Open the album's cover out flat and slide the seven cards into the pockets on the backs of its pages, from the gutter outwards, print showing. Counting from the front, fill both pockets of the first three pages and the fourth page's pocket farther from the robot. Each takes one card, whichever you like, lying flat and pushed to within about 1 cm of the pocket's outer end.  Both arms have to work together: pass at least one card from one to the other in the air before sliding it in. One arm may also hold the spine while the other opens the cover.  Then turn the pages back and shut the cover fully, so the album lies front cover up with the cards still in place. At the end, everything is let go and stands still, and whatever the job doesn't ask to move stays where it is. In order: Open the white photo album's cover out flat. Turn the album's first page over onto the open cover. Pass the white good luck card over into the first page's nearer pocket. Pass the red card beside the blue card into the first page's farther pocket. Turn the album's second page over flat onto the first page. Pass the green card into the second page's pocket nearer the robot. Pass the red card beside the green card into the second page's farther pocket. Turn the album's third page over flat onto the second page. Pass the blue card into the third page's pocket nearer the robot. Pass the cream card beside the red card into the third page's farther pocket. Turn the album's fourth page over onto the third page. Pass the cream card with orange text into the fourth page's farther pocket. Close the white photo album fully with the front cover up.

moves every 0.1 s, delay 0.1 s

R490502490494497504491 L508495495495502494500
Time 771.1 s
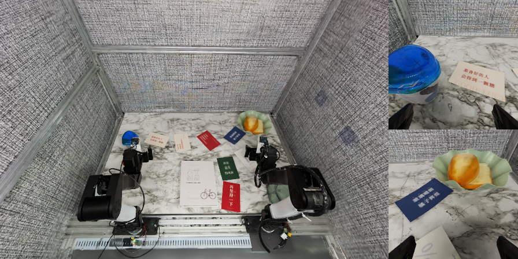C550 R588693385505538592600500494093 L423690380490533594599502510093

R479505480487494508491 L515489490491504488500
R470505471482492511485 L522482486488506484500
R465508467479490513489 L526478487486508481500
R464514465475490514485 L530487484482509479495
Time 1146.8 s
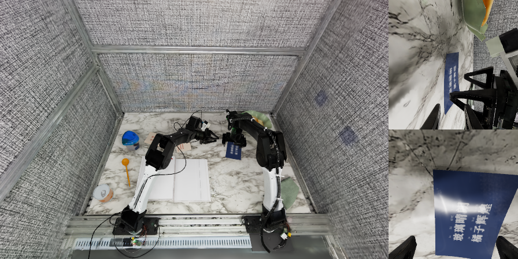C550 R559707392502600500598498482091 L536701402593537501537408491028

R504516501500503500500 L496504498
R504519500 L497504498
R505520499 L498503498
R505521497498502500500 L499503498
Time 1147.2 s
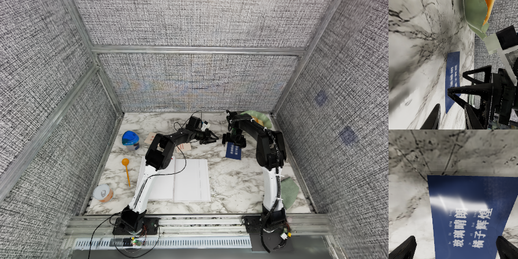C550 R559709393502600501598498479091 L535702401593538501538408491028

R505521495497502499500 L499502499
R505517495497502499500 L499502499
R505514496497501500500
R505511497
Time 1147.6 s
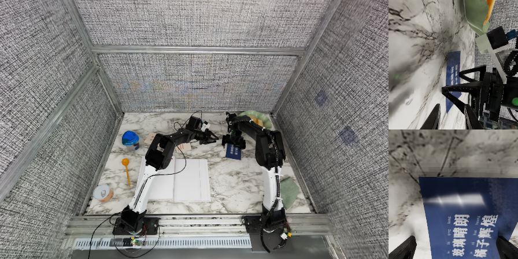C550 R559712392502600500598498479091 L535702401592538501538408491028

R505509497
R505509497498501500495
R506509497498501500495
R506509496498501500495
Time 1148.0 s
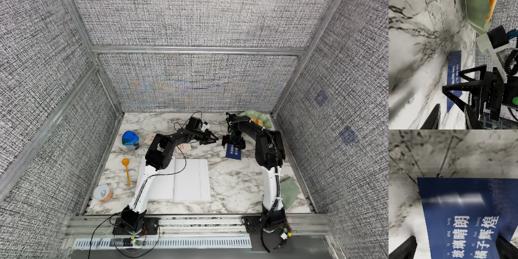C550 R559712392502600499598498478088 L535702401592538500538408491028

R505510495498501500495
R504509495498501500495
R503509495498500501495
R502509495498500503495 L505501500
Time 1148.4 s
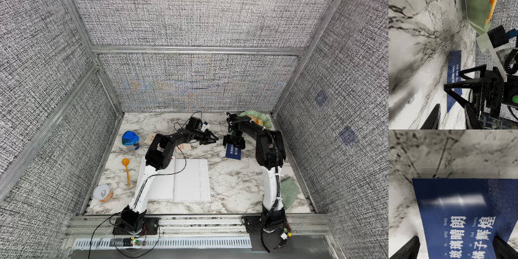C550 R560712392502600500597498478083 L535702401592538500538408491028

R500509495498500505495 L509502500
R500508494498500507495 L514504501
R499508494498500509495 L518506502
R498507494499499511495 L522505503
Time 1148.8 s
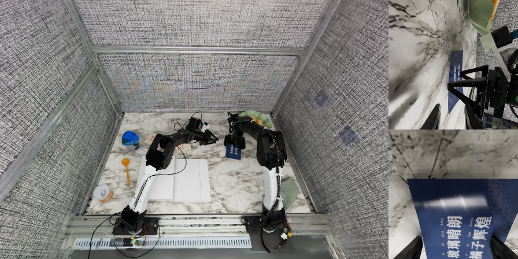C550 R561712392499600500597501477075 L536705401592539500539408492028

R498506494499499512495 L524501503
R497504494500498514495 L522498505
R497504494500498514495 L519497506502499498500
R496504494499498512495 L515496507502499498500
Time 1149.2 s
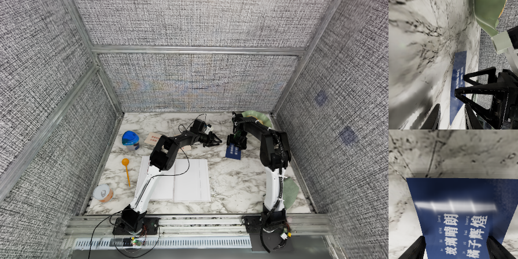C550 R562711392490600502597510476069 L542707400592540499539408492028

R495504494499498510495 L513496506
R495503494499498510495 L513496506
R494502494500498511495 L514496505
R493502494500497509495 L512495504
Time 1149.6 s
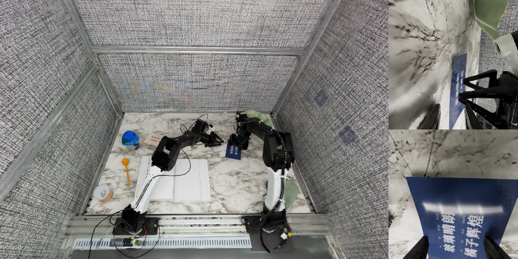C550 R563711392482598504595519475061 L545708401592539499539408492028

R493501494500497510500 L512496503
R493499494500497511500 L512496504
R493499494500497510500 L510496505
R492500494500497508500 L508495505
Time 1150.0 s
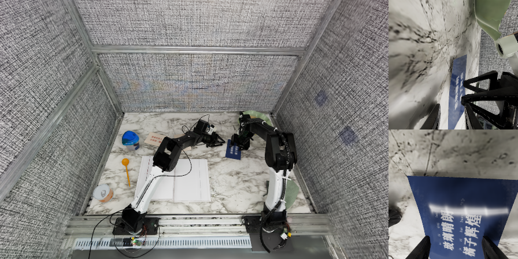C550 R563710392476597505594525475059 L547709400592539499539408492028

R492501494500497505500 L506494504
R493501494499497504500 L506494504
R493501494499498503500 L506494504
R494501495499498503500 L506494504
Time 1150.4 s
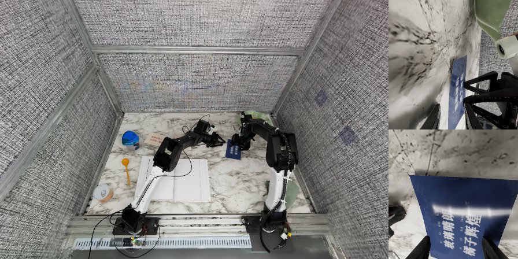C550 R563710392473596505593528475059 L547709401592539500539408492028

R494502495499498503500 L505495503
R495502495499498503500 L503497502
R495502495499498503500 L502498501
R495502495499498502500
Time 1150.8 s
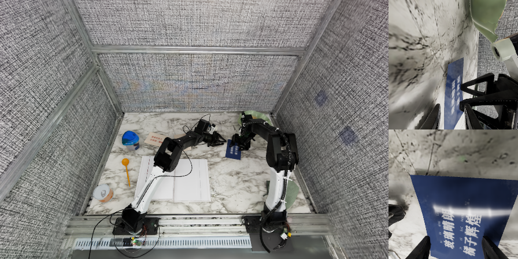C550 R563710392472596506593529476059 L548708401592538500538408491028

R495502495498498502500
R495502495
R495502495
R494502496
R494502496
R495502496
R495501496
R497494498499498502508 L488496500
R499488500499498502508 L478492500
R501485500499499501505 L474490500
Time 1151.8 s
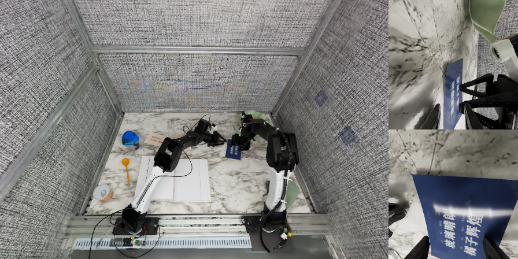C550 R563709392471596505593530476063 L548708401592538500538408491028

R500487501499499497509 L472482500
R498488503500499495509 L472480501501501500500
R498490504500499493505 L475478500
R499492504500500493500 L479477498
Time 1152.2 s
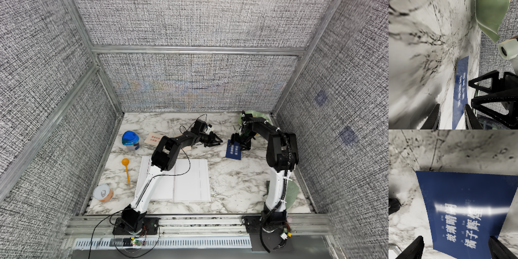C550 R563708391472596503593528476074 L542709402592539501539408493028

R497494503500500493500 L483476496501503499500
R498494503500500494500 L485475495501503499500
R498493504501501495500 L486475495501503498500
R498492506500501490509 L488476495501503498500
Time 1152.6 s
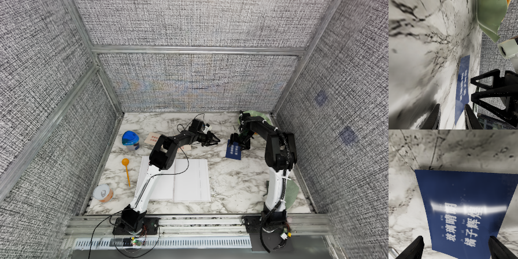C550 R563708391477597502595522477074 L539708402592540501540409493028

R497491506500501484509 L490477496501503498500
R495491506499501480514 L492478496502502498500
R496491503498501478510 L493478496502502498500
R501492501499502483506 L494478497502502498500
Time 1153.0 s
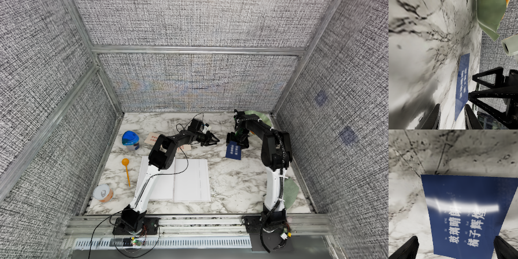C550 R561707392490599501597510478088 L538708402591540500540409493028

R505493500499503489500 L494477498502502498500
R507493499500503493500 L495479498502501498500
R505492502501503496500 L496485499
R503492504502502497500 L498495499
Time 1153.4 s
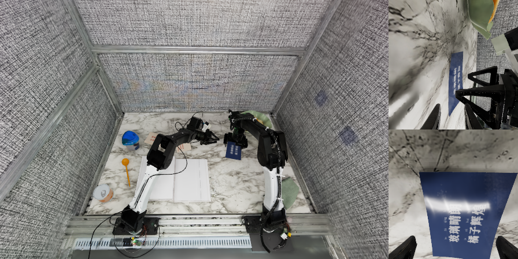C550 R561707392500600498597500477091 L536701402592538500538408490028

R503492504502502498500 L500504499
R502493504 L500507499
R501495502 L500507499
R500497501 L500507499
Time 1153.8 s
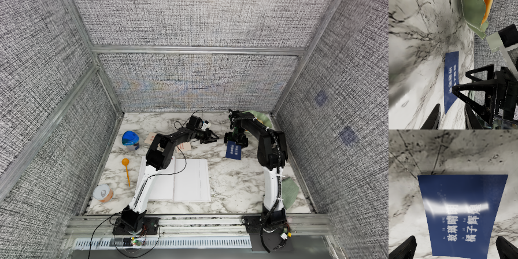C550 R561706393502600500597498476091 L536701402592538500538408489028

R500498501 L500507499
R499498501 L500506499
R499498501 L500505500
L500505500
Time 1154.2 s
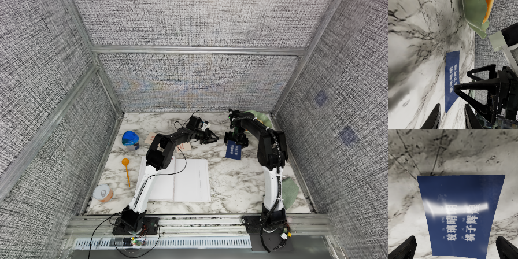C550 R562706393502600500597498475091 L536701401592538499538408490028

L500504500
L500504500
R498505500500498500500 L500504500
R497510499 L500504500
R497515499 L500504500
R498520499 L500504500
R498518498 L500504500
R498518498 L500504500
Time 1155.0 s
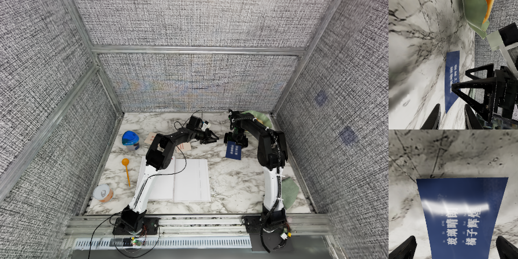C550 R562707393502600501597498475091 L536701401592538499538408490028

R497519498 L500503500
R498519497 L500503500
R498519496497498499500
R498519494497498499500
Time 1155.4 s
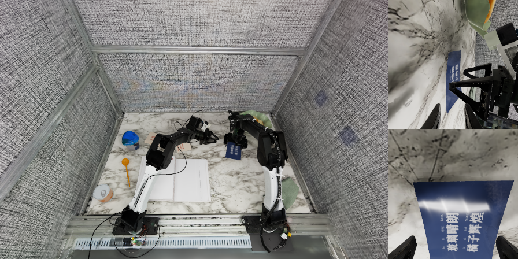C550 R562709393502600501597498475091 L536702401592538499538408490028

R499520493496498499500
R499519492496498499500
R499516493496498499500
R499514494497498500500
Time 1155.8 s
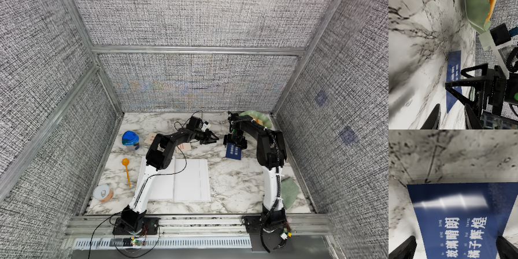C550 R562712393502600500597498475091 L536702401592539499538408490028

R499512494497498500500
R498512495498498500500
R499512494497498500500
R499512494497498500500
R499510495497498500500
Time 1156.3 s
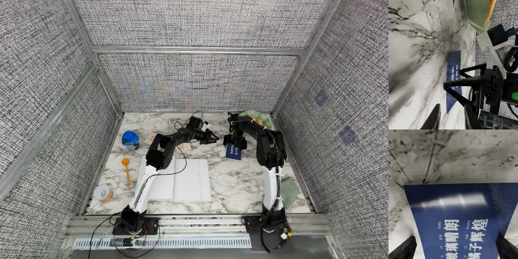C550 R562712393502600500597498476091 L536702401592538499538408490028

R499510494497498500500
R499510494
R499510494
R499510494497499500500
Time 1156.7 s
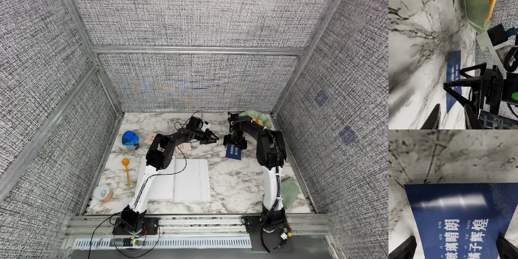C550 R562712393502600500597498477091 L536702401592538499538408490028

R499510493497499499500
R499510493497499499500
R499510493497499499500
R499510493497500499500
R500510493496500499495 L499500500
R501511492496500498495 L498501499500498500500
R501510493496500498495 L498501499
R501510494497500498495 L499498500
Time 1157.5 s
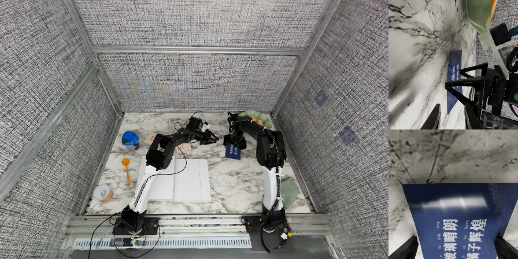C550 R561712393502600500597498477087 L535705400592539499539408493028

R502510493497500498495 L501489503
R502510493496500498495 L502487503503500498500
R503510493496500499495 L501488503
R503510493496500500495 L501488502
